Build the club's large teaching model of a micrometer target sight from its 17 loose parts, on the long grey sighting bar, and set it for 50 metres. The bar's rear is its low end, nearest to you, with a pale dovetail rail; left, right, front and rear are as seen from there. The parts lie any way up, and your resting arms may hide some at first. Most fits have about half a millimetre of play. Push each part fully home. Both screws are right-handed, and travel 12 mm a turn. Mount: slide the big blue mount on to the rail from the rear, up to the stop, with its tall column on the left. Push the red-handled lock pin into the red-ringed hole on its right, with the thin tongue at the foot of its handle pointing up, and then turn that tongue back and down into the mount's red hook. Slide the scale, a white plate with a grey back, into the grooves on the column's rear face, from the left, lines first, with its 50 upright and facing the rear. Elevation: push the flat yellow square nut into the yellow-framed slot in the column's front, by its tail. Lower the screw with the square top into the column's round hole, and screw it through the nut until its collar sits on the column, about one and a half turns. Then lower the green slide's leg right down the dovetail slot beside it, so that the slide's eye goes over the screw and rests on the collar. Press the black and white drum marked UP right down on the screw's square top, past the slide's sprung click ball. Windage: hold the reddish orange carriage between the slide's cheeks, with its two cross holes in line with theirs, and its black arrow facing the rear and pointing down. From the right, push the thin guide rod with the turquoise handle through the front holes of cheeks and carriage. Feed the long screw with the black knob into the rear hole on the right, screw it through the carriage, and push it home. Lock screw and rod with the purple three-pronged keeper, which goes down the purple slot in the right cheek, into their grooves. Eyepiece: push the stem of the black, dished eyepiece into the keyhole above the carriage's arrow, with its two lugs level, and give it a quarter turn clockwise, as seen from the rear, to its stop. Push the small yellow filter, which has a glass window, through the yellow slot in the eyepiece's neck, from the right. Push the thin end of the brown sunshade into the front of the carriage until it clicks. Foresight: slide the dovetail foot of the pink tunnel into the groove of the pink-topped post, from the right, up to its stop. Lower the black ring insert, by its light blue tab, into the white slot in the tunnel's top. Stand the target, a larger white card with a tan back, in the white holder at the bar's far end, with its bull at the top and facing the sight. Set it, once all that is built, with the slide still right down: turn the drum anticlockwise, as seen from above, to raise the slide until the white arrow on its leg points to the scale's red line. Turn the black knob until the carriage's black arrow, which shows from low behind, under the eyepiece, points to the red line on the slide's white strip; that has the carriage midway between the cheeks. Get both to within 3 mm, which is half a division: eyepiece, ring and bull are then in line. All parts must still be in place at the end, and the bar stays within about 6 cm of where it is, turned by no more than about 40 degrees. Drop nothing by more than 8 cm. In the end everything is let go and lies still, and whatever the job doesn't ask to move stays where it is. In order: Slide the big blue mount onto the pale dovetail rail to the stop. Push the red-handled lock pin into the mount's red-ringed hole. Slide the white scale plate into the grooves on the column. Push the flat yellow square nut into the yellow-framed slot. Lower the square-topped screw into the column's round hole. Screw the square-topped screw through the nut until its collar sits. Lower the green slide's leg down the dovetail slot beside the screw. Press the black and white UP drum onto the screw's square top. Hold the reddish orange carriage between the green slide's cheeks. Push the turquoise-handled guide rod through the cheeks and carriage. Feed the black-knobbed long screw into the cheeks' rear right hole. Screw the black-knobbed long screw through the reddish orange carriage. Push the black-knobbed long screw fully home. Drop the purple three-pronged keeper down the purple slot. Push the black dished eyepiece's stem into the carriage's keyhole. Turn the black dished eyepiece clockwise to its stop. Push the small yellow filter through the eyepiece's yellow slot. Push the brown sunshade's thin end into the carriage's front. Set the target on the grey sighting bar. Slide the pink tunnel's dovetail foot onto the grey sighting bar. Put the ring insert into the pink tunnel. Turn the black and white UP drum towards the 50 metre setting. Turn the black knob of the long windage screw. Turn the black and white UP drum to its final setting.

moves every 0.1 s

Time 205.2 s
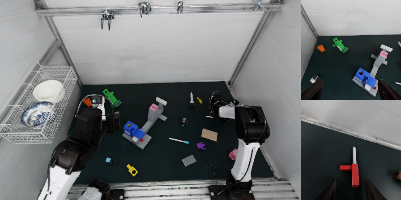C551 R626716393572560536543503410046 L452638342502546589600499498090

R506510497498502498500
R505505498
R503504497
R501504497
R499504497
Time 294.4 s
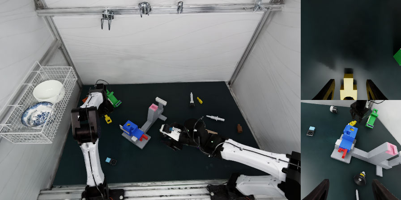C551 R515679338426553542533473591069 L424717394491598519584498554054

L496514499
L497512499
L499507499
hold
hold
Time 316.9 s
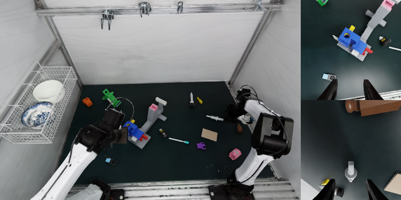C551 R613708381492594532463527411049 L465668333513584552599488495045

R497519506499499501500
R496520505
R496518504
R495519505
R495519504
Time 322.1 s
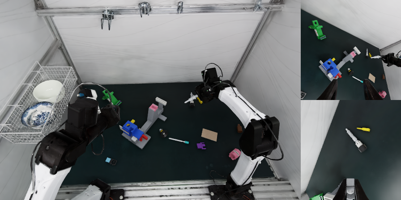C551 R568673400495581559552552433011 L463624336524549584584446508045

R477459511516488490490 L498483504506497497500
R472459511516487490490 L499485504505497497500
R471461510517487489490 L500486504505498497500
R475461510516489491490 L500488504504498497500
R470461509517488491490 L500492503503499498500
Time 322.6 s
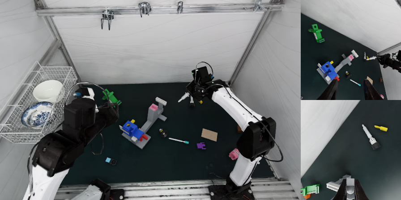C551 R555667401492575566569552449011 L462620336523544587582443507045

R468460509517488491490 L500497502
R471462509517489491490
R467462508517489491490
R466465507517489491490
R468468507516490491490 L501502500
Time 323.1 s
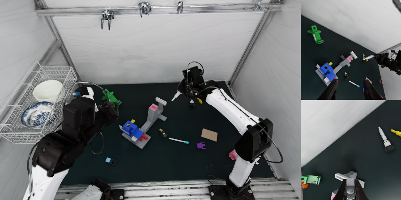C551 R543660399488568572580550466011 L462619337523543587582443506045

R464470506516489491490 L501502500
R463473505516489491490
R464475505516490492490
R461476503516490492490
R460476502516490492490
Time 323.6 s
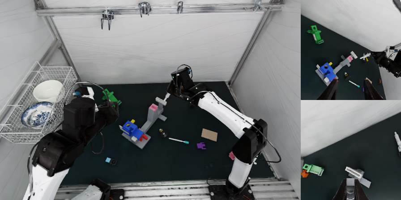C551 R527655396481560578589543488011 L462619337523543587582443507045

R459475501517490492490
R458477499517490493490
R458478498517491493490
R458479497516491494490
R457483495516492494490
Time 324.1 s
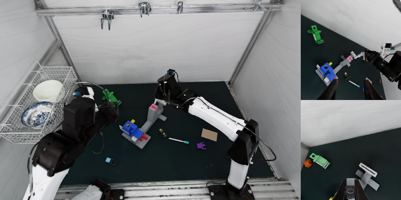C551 R510653390474553581594534507011 L462619337523543587582443507045

R458484494516492494490
R459484493516493495490
R459487491515493495490
R460490490515493495490
R460492489514493496490
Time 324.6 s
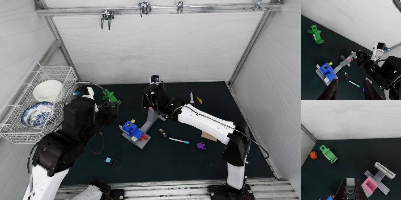C551 R493654383468546583594523524011 L462619337523543587582443507045

R461496487514494496490
R463500486513495496490
R464504485513495496490
R466509484512495495490
R467511484511495496490
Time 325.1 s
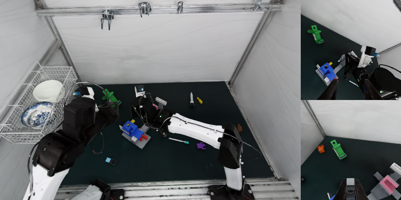C551 R480657374462540583592514535011 L463620337523543587582443507045

R475506489510497497490
R478506490509498498490
R481506491509499499490
R486504495507500500490
R486507494506499500490
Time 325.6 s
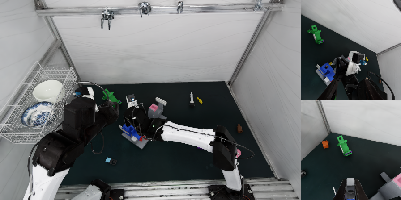C551 R471663367459537583591506542011 L463620337523543587582443507045

R488506496506500500490
R489506495506500501490
R489506496505500501490
R491506497505500501490
R492504499505500501490
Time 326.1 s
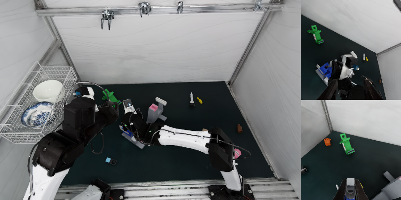C551 R468667364458536583590503544011 L463620337523543587582443507045

R494504500504501501490
R494504500504501501490
R494505499504501501490
R494504499504500501490
R495502500503501502490
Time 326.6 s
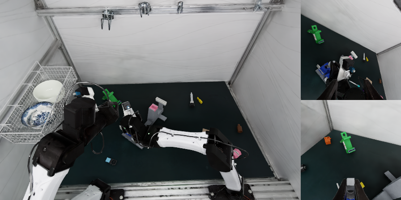C551 R467670363458535584589501545011 L462620337523543587582443507045

R496500502503501502490
R497498502503501502490
R497497502503501503490
R497497502503501502490
R497498502503501502490
R497498502503501502490
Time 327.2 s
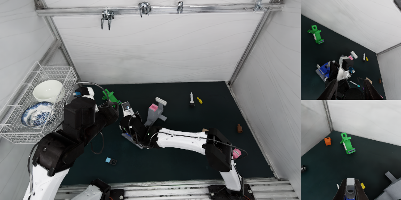C551 R466669363458533584590502544011 L462620337523543587582443507045

R498499501
hold
hold
hold
hold
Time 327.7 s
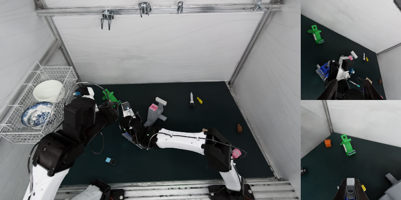C551 R466669363458531585590502544011 L462620337523543587582443507045

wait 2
R500504500
R500506500499500499490
R499508501
R499508501499500498490
R499508501
R500506501
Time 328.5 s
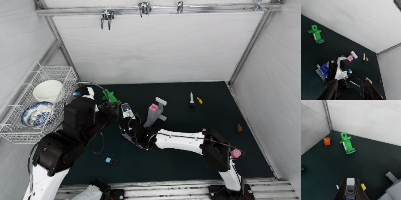C551 R466672363458533585590501544011 L462620337523543587582443507045

R500505501499500499490
R500504501
R499505501
R499506501499500499490
R500504501
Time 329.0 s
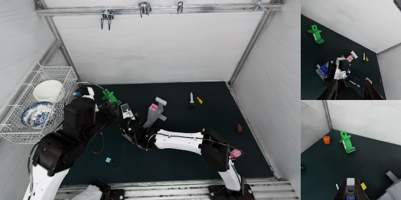C551 R466674363459534585590500544011 L462620337523543587582443507045

R500502501
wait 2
R500502500
R500504500
R500507500
R500510499499500499490
R500513499
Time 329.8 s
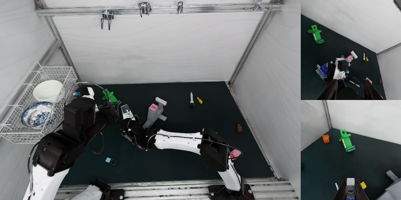C551 R466675363459534585590499544011 L462620337523543587582443507045

R500514499499499499490
R500515499
R499515500
R498514500
R498513500
